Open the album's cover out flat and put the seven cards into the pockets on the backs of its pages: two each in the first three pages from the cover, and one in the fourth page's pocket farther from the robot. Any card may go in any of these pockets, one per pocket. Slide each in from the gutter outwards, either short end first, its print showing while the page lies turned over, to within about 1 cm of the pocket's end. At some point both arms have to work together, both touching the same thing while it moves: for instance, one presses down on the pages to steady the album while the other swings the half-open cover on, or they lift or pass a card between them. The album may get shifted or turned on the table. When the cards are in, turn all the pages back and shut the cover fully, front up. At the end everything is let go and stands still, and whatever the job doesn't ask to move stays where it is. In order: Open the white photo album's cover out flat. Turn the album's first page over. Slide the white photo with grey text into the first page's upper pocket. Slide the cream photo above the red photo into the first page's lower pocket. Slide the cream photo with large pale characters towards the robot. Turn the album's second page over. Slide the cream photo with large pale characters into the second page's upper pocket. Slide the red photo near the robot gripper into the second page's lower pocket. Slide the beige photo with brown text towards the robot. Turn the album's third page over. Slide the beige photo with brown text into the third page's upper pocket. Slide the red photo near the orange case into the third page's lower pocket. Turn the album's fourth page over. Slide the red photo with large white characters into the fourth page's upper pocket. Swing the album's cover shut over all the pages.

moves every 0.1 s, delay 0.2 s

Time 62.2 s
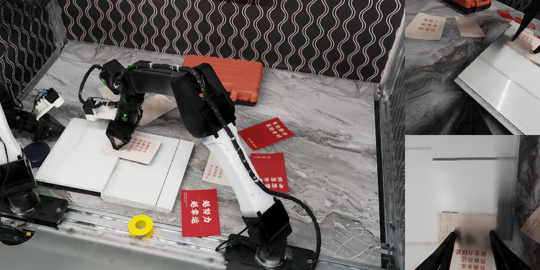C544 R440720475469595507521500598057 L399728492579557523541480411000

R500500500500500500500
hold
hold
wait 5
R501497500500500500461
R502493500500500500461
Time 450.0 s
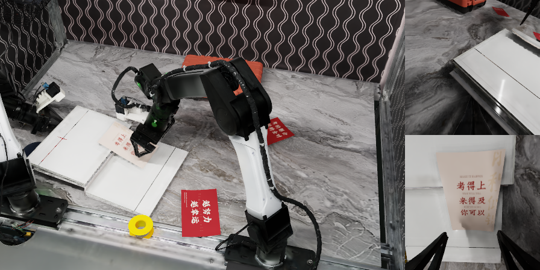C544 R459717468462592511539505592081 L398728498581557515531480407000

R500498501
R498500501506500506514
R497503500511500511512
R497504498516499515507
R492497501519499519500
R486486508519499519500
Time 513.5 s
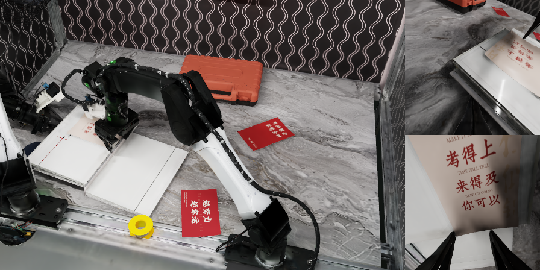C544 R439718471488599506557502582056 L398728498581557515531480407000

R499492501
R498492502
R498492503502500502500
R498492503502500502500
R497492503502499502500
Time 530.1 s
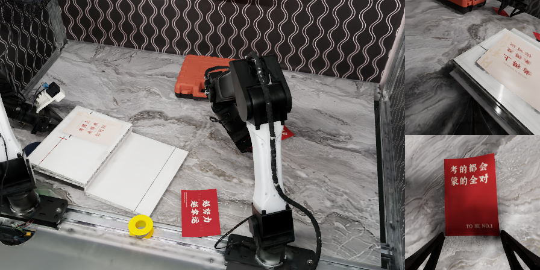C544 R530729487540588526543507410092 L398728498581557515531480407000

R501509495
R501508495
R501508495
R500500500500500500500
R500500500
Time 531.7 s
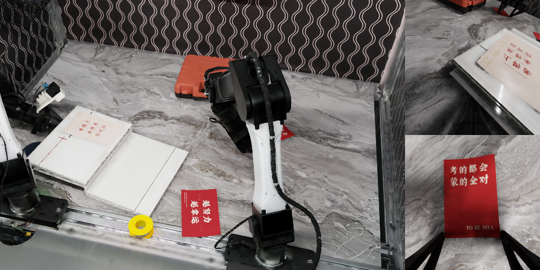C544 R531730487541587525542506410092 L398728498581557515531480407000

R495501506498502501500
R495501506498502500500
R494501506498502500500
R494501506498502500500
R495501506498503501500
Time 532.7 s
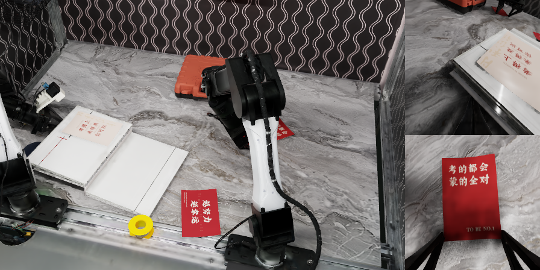C544 R531730490545588519538500407092 L398728498581557515531480407000

R495506499496500500500
R496506497496500501500
R495506496496499501500
R495506495496499501500
R495506495496499501500
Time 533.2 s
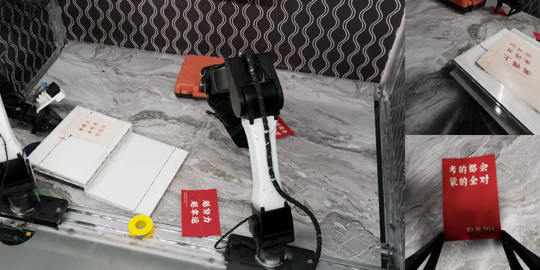C544 R530730491546587518536500407092 L398728498581557515531480407000

R495506495496499501500
R495506495496499501500
R496506495496499501500
R496506495497499501500
R496506495497499501500
R496506495497499501495
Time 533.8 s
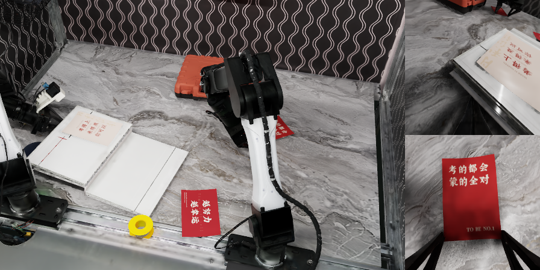C544 R530730491546587517535500406092 L398728498581557515531480407000

R496506495497498501495
R496506495497498501495
R496506495496498501495
R496506495496498501495
R497506495497498501508
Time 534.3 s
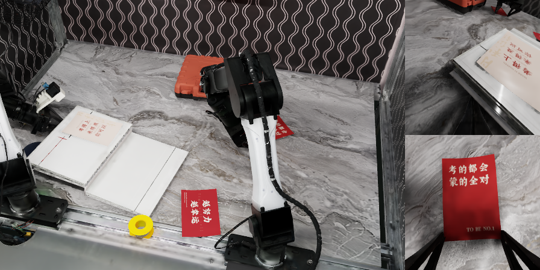C544 R530730491546587517535500406091 L398728498581557515531480407000

R496506495497498501500
R496506495497498501500
R496506495497498501500
R497506495497498501500
R497506495497498501500
R496506495497498501500
R496506495497498502500
R497505496497499501500
R498503497498499500500
R499501498499500499500
R499500499500500499500
R499498499
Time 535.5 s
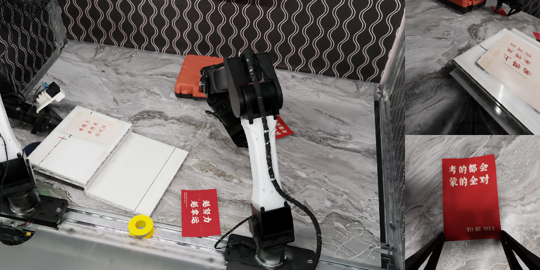C544 R530730491546587517535500406091 L398728498581557515531480407000

R500495500500500498500
R500492500
R500488500501500497500
R500481499501500497500
R500474500502500496500
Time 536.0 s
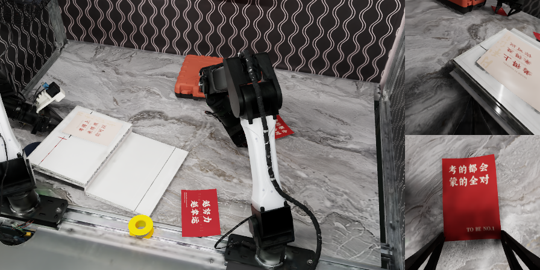C544 R530730491547586517535499406091 L398728498581557515531480407000

R501469502503500496500
R502463506505500496500
R503466508507501496500
R503468509508501496500
R503471509508501497500
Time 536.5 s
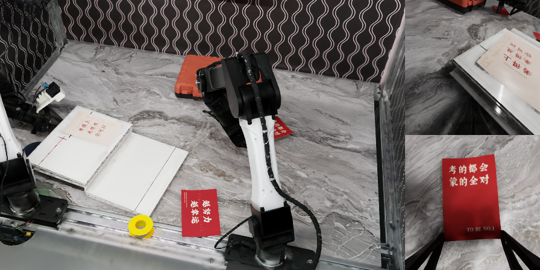C544 R529728489549586513536494407091 L398728498581557515531480407000

R503472510509501497500
R503472511509501498500
R503472512509501498500
R503474511509501498500
R502480508507501499500
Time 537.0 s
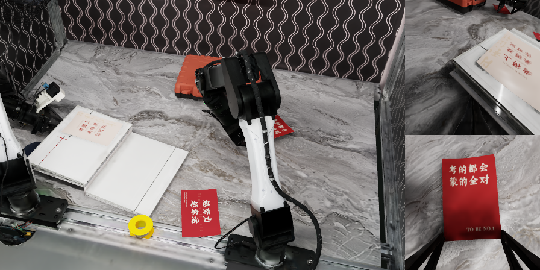C544 R530726489550585514536494407091 L398728498581557515531480407000

R502491504503500499500
hold
R500503500
R500504499
R499504499
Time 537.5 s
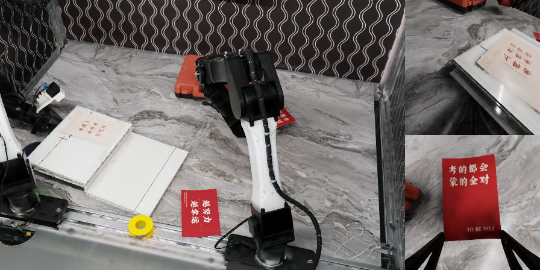C544 R530720491552583519536500407091 L398728498581557515531480407000

R500504499
R500503499
R499504499
R500503499
R500503499
R500503499
R499503499
R499503499
R500503499
R499503499
R500503499
R500503499
R500503499
R500502500
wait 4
R499493500500495501500
R499486500500489501500
R498478499501482501500
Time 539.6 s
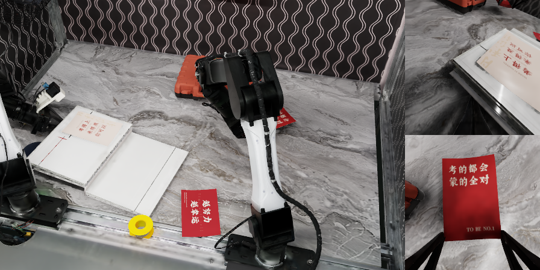C544 R530721491552583519536499407091 L398728498581557515531480407000

R497467501502477501500
R493462503505474502500
R489465505505472502500
R485476501503472502500
R480482500503471502500
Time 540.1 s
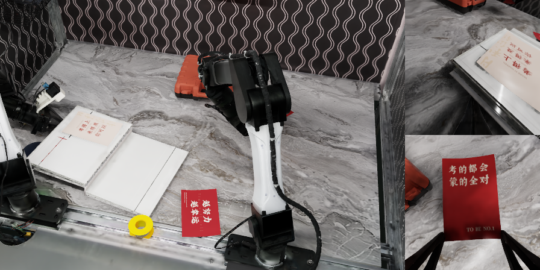C544 R530715489545584529559497419091 L398728498581557515531480407000

R476486499503471502500
R475485499504470502500
R475484502505471503500
R476485502505471503500
R476486503506471503500
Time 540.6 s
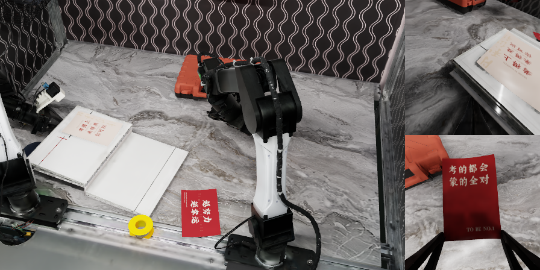C544 R524713484533586540583494444091 L398728498581557515531480407000

R475487502506471503500
R475487503506470504500
R475486503506470504500
R476486504506470504500
R476486503506470504500
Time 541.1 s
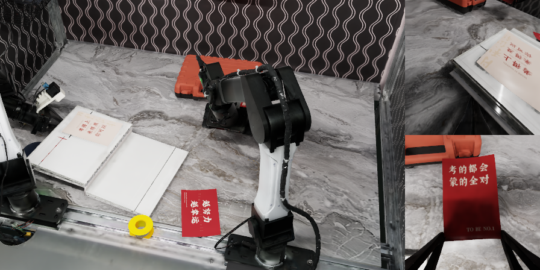C544 R518714481517587547597495475091 L398728498581557515531480407000

R477487503506470504500
R478487503506470504500
R478487503507470505500
R480487503507471505500
R479487502507470505500
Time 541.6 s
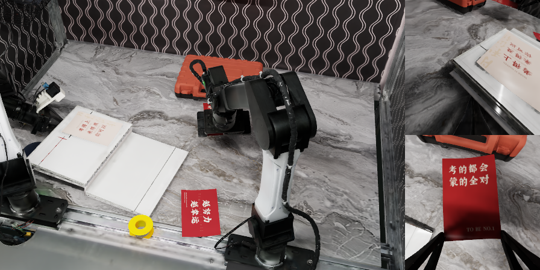C544 R511715479498588548599497510091 L398728498581557515531480407000

R479486502507470505500
R478487502507470505500
R479488501507470505500
R478489500506470505500
R479490499506469505500
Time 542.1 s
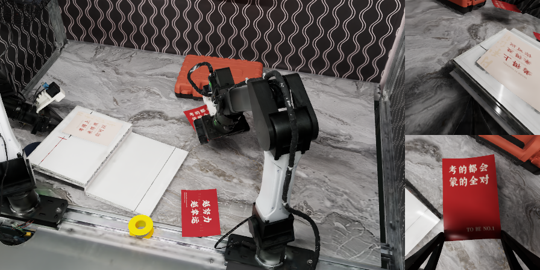C544 R506716477481588544590499543091 L398728498581557515531480407000

R479493498505469505500
R479495498504469505500
R478497498503470504500
R478494499504470505500
R478493500504470505500
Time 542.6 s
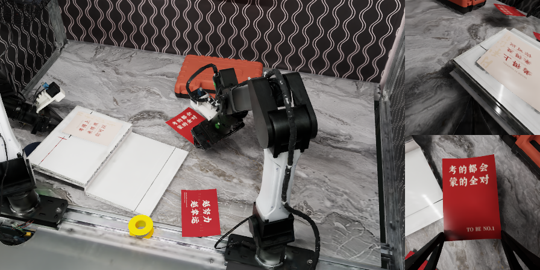C544 R501718475465587535571500571091 L398728498581557515531480407000

R479493499504469506500
R479495498503469505500
R479496496503470505500
R479497495503470506500
R480497494502470506500
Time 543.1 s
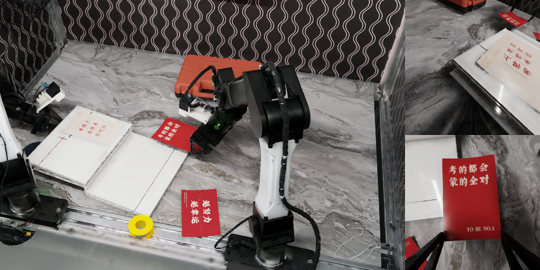C544 R495720474455587521542500591091 L398728498581557515531480407000

R480498494502470506500
R481497493501472506500
R484495493501478506500
R486496493501483506500
R487497494500487506500
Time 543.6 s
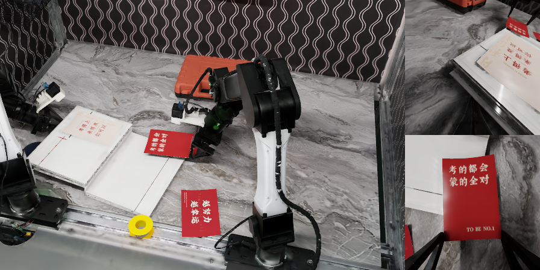C544 R491723473449586506512500599091 L398728498581557515531480407000

R488498496500490505500
R488499497500491505500
R488499497500491505500
R489497498500493506500
R490494499500495506500
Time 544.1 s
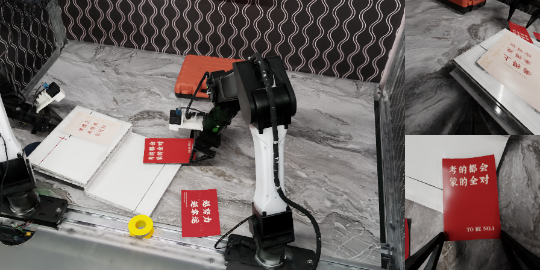C544 R490726472449586500500500600091 L398728498581557515531480407000

R490491499500497506500
R491491500500498506500
R491491500500499506500
R491491500500499506500
R492492500500499505500
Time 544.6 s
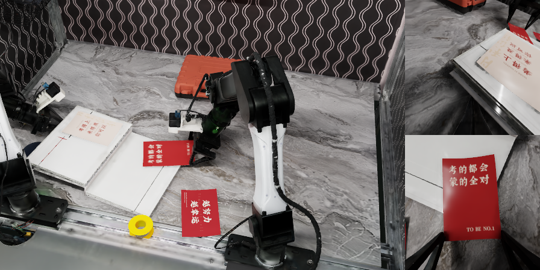C544 R489726471448586499497499600091 L398728498581557515531480407000

R494493501500499503500
R496495501
R499497500
hold
R501500499
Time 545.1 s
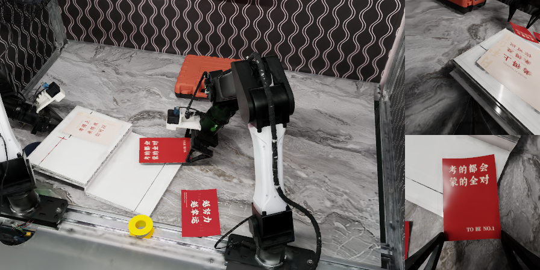C544 R487724472445583498495499600091 L398728498581557515531480407000

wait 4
R500503500
R498505500
R497507500
R497509500
R498512499
